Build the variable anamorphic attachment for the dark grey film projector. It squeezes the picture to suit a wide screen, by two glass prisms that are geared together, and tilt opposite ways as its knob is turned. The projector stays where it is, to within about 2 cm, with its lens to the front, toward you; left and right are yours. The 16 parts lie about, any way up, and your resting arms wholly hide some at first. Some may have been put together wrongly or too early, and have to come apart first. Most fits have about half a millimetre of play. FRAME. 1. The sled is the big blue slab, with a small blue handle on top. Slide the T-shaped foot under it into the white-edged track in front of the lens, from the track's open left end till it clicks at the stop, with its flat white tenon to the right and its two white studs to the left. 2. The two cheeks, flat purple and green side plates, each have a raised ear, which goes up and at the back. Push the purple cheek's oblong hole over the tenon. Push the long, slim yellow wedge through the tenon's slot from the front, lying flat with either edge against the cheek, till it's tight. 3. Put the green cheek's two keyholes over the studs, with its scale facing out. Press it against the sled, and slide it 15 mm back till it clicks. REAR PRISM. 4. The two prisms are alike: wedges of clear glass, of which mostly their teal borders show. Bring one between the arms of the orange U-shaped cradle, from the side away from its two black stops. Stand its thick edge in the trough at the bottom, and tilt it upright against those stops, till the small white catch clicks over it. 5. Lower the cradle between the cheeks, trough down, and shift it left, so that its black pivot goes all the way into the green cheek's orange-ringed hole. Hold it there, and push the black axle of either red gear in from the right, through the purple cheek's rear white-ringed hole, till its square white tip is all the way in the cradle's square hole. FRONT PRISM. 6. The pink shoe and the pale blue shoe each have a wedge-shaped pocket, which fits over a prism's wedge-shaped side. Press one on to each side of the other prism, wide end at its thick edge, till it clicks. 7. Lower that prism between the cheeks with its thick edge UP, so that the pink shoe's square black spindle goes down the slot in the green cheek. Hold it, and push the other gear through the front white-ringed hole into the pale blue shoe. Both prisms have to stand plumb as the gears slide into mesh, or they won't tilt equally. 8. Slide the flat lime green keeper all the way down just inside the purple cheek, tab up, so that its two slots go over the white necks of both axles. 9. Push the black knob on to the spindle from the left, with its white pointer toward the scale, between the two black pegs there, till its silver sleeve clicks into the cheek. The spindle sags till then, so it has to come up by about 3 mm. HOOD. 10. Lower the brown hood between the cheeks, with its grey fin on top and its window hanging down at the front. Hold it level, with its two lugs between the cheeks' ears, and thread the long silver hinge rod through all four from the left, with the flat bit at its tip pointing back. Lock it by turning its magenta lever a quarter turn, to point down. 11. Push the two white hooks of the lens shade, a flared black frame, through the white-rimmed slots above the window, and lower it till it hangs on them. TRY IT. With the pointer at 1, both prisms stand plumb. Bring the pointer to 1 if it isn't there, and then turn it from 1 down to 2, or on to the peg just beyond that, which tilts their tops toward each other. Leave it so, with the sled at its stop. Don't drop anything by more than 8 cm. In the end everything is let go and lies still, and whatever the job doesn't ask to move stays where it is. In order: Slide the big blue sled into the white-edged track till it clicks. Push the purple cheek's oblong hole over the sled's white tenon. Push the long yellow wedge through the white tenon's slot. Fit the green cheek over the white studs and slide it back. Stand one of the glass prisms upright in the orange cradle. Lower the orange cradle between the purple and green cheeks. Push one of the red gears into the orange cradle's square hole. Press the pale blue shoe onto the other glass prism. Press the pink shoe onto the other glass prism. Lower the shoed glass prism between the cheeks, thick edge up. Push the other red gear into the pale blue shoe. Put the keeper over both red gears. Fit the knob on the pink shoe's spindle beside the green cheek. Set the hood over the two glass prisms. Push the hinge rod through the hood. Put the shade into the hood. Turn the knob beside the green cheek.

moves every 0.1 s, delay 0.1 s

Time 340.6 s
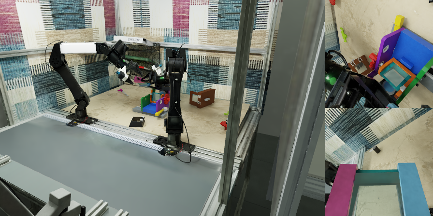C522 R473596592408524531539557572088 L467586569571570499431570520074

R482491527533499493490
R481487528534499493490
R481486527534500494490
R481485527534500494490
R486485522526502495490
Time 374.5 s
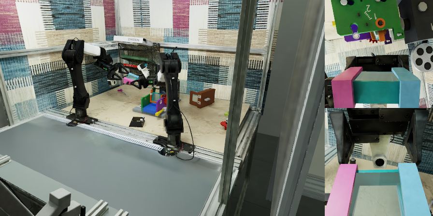C522 R455595604407510534532484593088 L443591608589541478532480593093

L503506496
L502506496
L502506495
L502505495
L502505495
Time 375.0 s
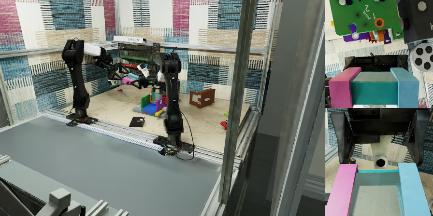C522 R455595604407510534532484593088 L443591609589541478532480593093

L502504496
L501502498
hold
hold
hold
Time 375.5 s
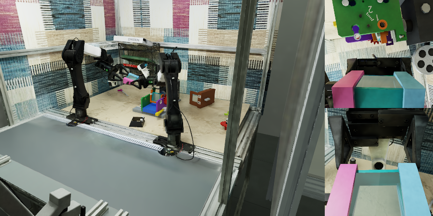C522 R455595604407510534532484593088 L444592608588541477532481593093

L500499498
L500499498
L501499498
L501499498
L502500499
L502501499
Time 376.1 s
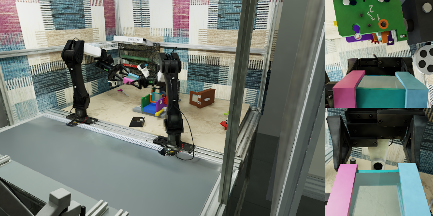C522 R455595604407510534532484593088 L444592607588541477533482593093

L502501500
L502500500
L502500500
L502500500
L502501500
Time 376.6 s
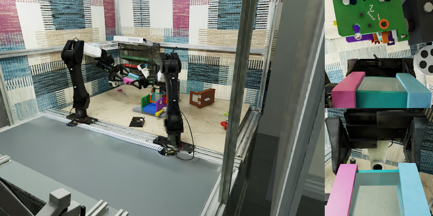C522 R455595604407510534532484593088 L445593607588540477533482593093

L502501500
hold
hold
hold
hold
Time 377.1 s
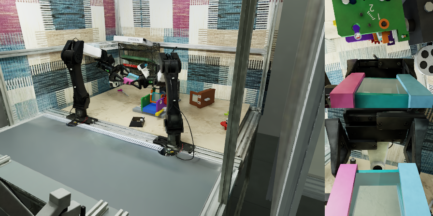C522 R455595604407510534532484593088 L446593606589540477533482593093

L501501500
L503502500
L504503500
L505504500
L505504501
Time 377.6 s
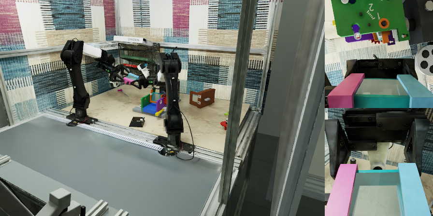C522 R455595604406510534532484593088 L447593606589540477533481593093

L505503501
L503502501
L501502502
L500501502
L500501502
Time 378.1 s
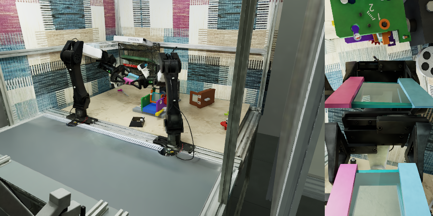C522 R455595604406510534532484593088 L448594606589540477533482593093

L500501502501500501481
L500501501501500501481
L500501501501500501487
L500501501501500500487
L500501501501500500487
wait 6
R500500500500500500514
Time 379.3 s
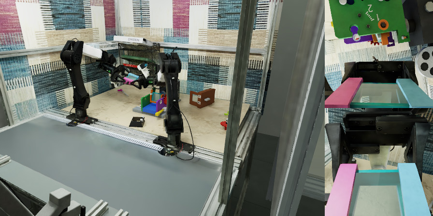C522 R455595604406510534532484593088 L448594606589540477533481593087

R500500500500500500507
R509499497500500500505
R518502494 L501496499
R530503489497500499500 L502493498499501497490
R539506484496501499500 L501494497498501497490
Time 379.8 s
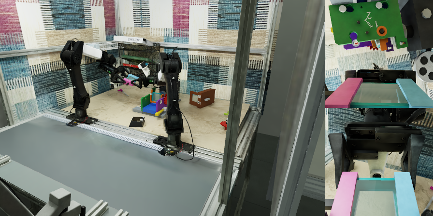C522 R458592604406508534532480593093 L448596607588543479532480593087

R534506485488505499500 L501494497498501498490
R523507485481507500500 L501494497498501498490
R515508487475510502500 L508492494503505502490
R515512488470513502500 L515490492509510506490
R519518490467516503500 L520488491514513510490
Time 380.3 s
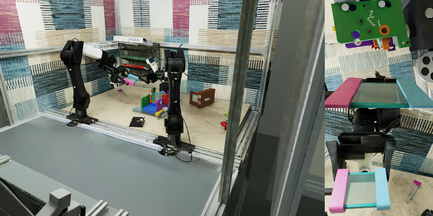C522 R470583601410508543542483589093 L449595605587544476535481592087

R522522490466517503500 L519493492516513513490
R524525489465519503500 L515500493516512516490
R524528487465519504500 L513505493516512517490
R524529484466519504500 L512507495517512517490
R525531482466520504500 L511508496519512517490
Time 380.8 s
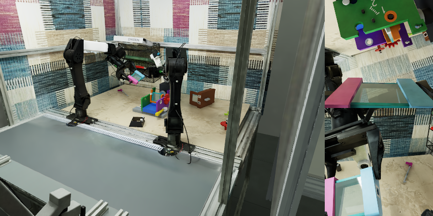C522 R479579599421517559560504580093 L458589599575558469555470578087

R526534481466520504500 L510509497519513516490
R526536480467520505500 L510510498520513516490
R526540481467521505500 L510511499520513515490
R526544481467521505500 L510512500521514515490
R526546483468521505500 L510512501521514514490
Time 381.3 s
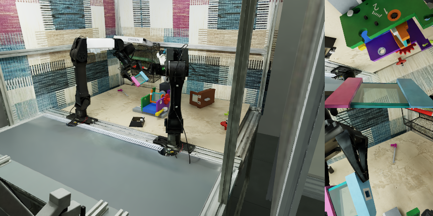C522 R488578594435528571576524560093 L465590594559574468574466557087

R527547483468521505500 L510511501521514513490
R528548483469522505500 L510511501522515513490
R528548482470522505500 L510510501522515512490
R527547482471522505500 L510509502523515512490
R527548481471522505500 L509509502523515512490
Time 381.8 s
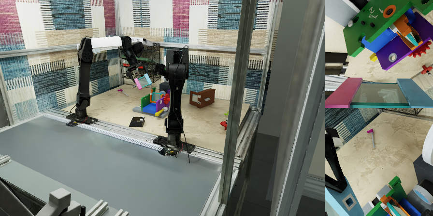C522 R499584591453543577586539531093 L471591590543586474588466532087

R526547481473521505500 L508509503522514511490
R524544482475520504500 L506508505521513510490
R520540482478517504500 L504508507519510509490
R513535484482512503500 L501506511515506507490
R511533485483510503500 L501506512513505506490
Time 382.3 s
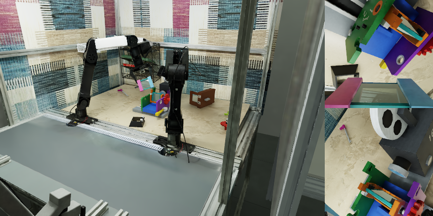C522 R507590588468555577588547503093 L476593586531593482595470508087

R510531485485509502500 L501506512513504505490
R510531485485508502500 L503506510513505505490
R509529486486508502500 L504505508513505505490
R509529485486508502500 L504505509512505505490
R509529485486508502500 L504505510512504504490
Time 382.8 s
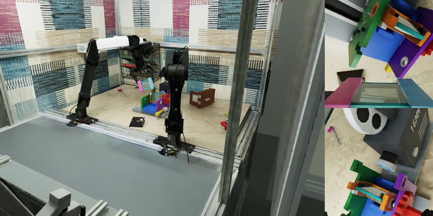C522 R511593587475560576587548491093 L477594585527596487596473498087

R507528486487506501500 L502505511511503504490
R505526487488504501500 L501504512510502503490
R502525488489503501500 L501503513509500503490
R501523488489502501500 L501502513508499503490
R500523489490501501500 L501502512508499502490
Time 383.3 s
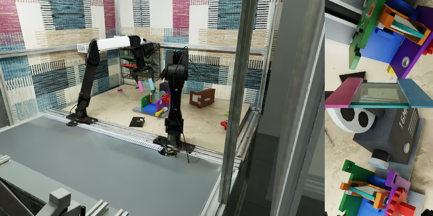C522 R513595586478563575586548485093 L477594584525596489596474493087

R500522489490501501500 L501503512508499502490
R500520491492501501500 L500503510507499502490
R500517493493500501500 L501502508505499501490
R500513495495500501500 L501501506503500501490
R500508498 L501500504
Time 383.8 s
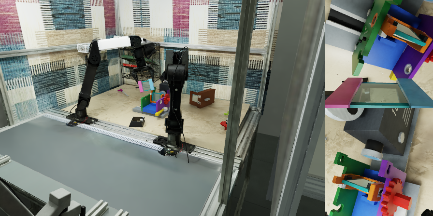C522 R513598583479567571586547481093 L477595587522597495597477493087

R499505500 L501499502
R499504501
hold
hold
hold
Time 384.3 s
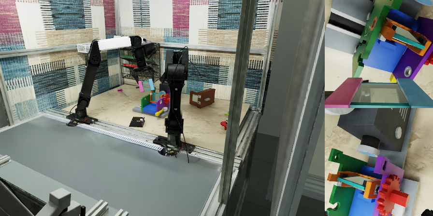C522 R513600583479569569586547479093 L478595587522597496597478492087

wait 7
R509504497497507500500 L505502496505505502490
R518509494493514500500 L510504493510511504490
R525513489489519500500 L514507490514516505490
R529517485486522500500 L514511490517518507490
R530517481485524499500 L512514493518518508490
